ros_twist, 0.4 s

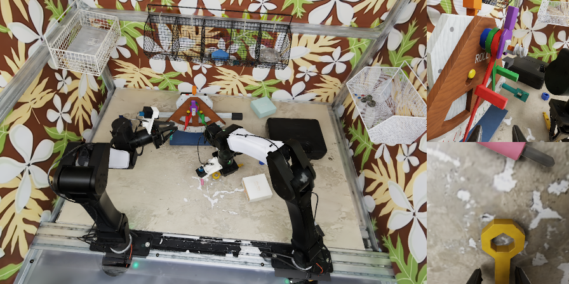R 296 -28 21, 0 -1 -100, 86 50 0, 30. L 384 178 174, 54 -84 -4, -82 -54 20, 29. Camera -158 2 876, 57 2 -82, 8 -100 3

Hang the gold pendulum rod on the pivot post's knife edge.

right_twist: {linear: {x: -0.001, y: -0.001, z: -0.002}, angular: {x: 0.00, y: 0.00, z: 0.00}}
right_gripper: {position: 0.030}
left_twist: {linear: {x: 0.000, y: 0.000, z: 0.000}, angular: {x: 0.00, y: 0.00, z: 0.00}}
left_gripper: {position: 0.029}
